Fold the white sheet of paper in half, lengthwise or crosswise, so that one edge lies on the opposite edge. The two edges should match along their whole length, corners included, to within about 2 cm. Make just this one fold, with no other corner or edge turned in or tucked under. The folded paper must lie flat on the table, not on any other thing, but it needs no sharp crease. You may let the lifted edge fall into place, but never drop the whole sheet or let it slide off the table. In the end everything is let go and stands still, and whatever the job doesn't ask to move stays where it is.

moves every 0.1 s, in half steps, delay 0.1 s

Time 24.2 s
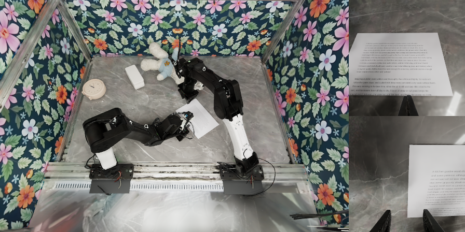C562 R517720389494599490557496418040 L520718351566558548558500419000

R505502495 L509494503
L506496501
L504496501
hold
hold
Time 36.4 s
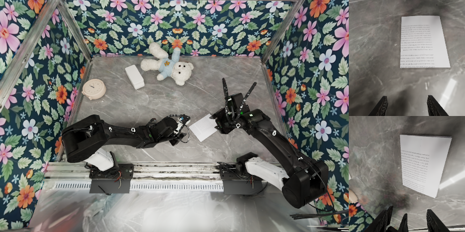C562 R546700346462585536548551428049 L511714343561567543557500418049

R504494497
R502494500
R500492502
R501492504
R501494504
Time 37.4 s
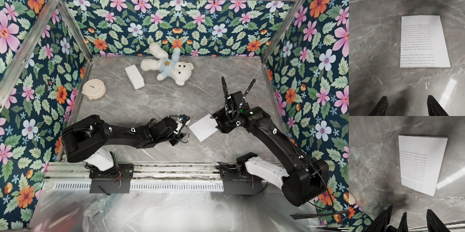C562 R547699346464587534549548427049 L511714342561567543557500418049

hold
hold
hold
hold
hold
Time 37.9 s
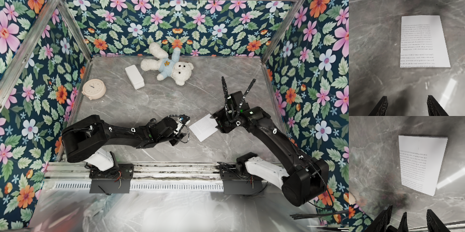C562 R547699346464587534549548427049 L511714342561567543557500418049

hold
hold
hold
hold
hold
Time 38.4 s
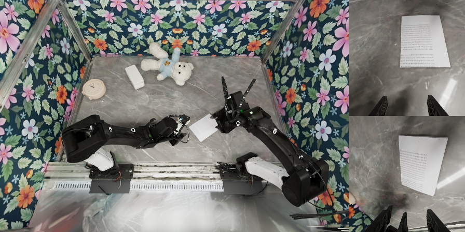C562 R547699346464587534549548427049 L511714342561567543557500418049

done
